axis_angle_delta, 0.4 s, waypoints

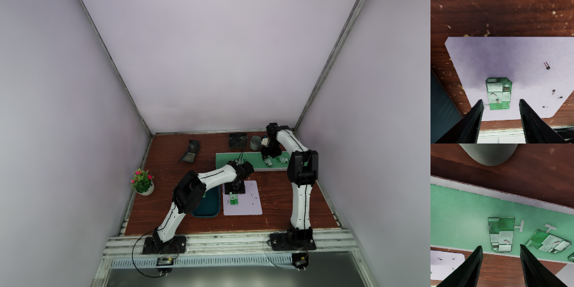R 450 -286 70, 1 0 -100, 21 -98 0, 55. L 240 -51 38, -3 -3 -100, 0 -100 3, 55. Camera -106 35 898, 64 1 -77, -2 -100 -3

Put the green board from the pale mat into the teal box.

right position: 0.0 0.0 0.0; rotation: -0.04 0.30 -0.95 0.1; gripper: 5.6
left position: -0.3 0.3 -1.7; rotation: 0.84 0.49 -0.21 2.4; gripper: 5.6
